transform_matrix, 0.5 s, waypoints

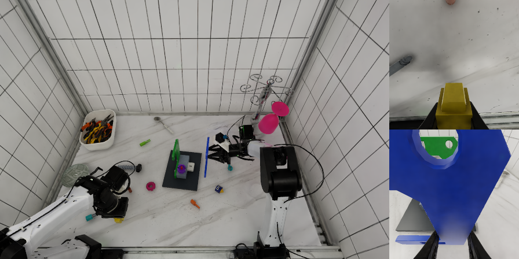R 406 -131 104, 13 93 -34, 99 -14 0, 37. L 149 232 71, 2 -2 -100, -3 -100 2, 30. Camera -126 -65 893, 65 0 -76, 0 -100 -1
right matrix: 0.050 0.991 0.127 0.406 0.334 -0.136 0.933 -0.131 0.941 -0.004 -0.338 0.104; gripper: 0.037
left matrix: 0.999 -0.031 0.018 0.149 -0.031 -0.999 -0.025 0.232 0.018 0.024 -1.000 0.071; gripper: 0.030

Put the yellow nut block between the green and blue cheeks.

right matrix: 0.050 0.991 0.126 0.406 0.333 -0.136 0.933 -0.131 0.941 -0.005 -0.337 0.104; gripper: 0.000
left matrix: 0.877 0.239 0.417 0.233 0.395 -0.852 -0.344 0.131 0.273 0.466 -0.841 0.169; gripper: 0.000
